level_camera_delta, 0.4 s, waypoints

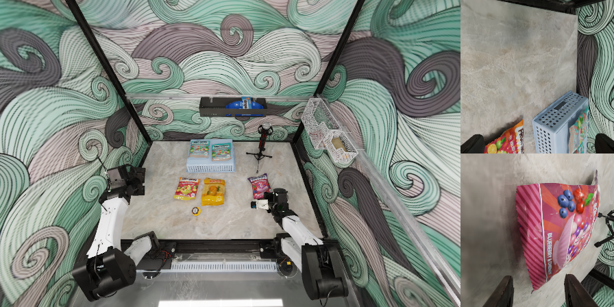R 222 848 379, -14 70 70, -14 -71 69, 42. L -444 696 410, -13 68 72, 8 -72 69, 87. Camera 894, 1 77 64, 100 -1 0

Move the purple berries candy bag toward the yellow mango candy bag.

R499524511502502500499 L500500500500500500501
